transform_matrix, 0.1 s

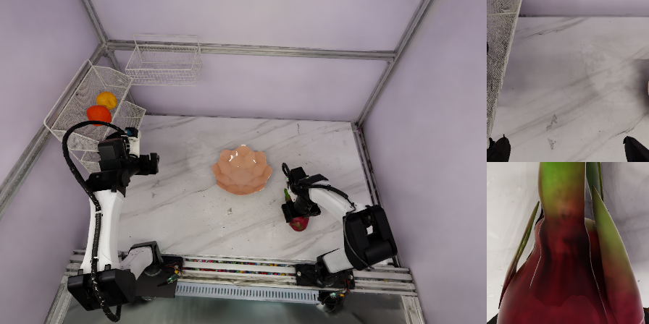R 205 -218 43, -1 -1 -100, 31 -95 1, 83. L 295 342 262, 76 0 -66, 0 -100 0, 88. Camera -182 -20 975, 56 2 -83, 5 -100 1
right matrix: 0.952 0.306 -0.005 0.205 0.306 -0.952 -0.012 -0.218 -0.009 0.009 -1.000 0.043; gripper: 0.083
left matrix: 0.655 -0.003 0.755 0.295 0.000 -1.000 -0.004 0.342 0.755 0.003 -0.655 0.262; gripper: 0.088

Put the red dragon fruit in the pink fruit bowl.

right matrix: 0.951 0.308 -0.015 0.204 0.308 -0.951 -0.011 -0.216 -0.017 0.006 -1.000 0.070; gripper: 0.078
left matrix: 0.655 -0.003 0.755 0.296 0.000 -1.000 -0.005 0.342 0.755 0.003 -0.655 0.263; gripper: 0.090
